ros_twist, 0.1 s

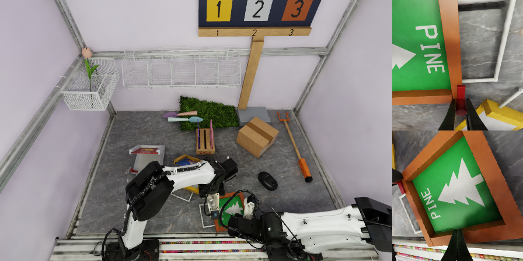R 88 -93 38, 38 27 -88, -30 -87 -39, 0. L 201 0 40, 2 -1 -100, -7 100 -1, 12. Camera -117 64 877, 63 -1 -77, -1 -100 0

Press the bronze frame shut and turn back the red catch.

right_twist: {linear: {x: 0.003, y: 0.005, z: 0.000}, angular: {x: 0.03, y: -0.01, z: 0.00}}
right_gripper: {position: 0.000}
left_twist: {linear: {x: 0.000, y: 0.000, z: 0.000}, angular: {x: 0.00, y: 0.00, z: 0.00}}
left_gripper: {position: 0.000}
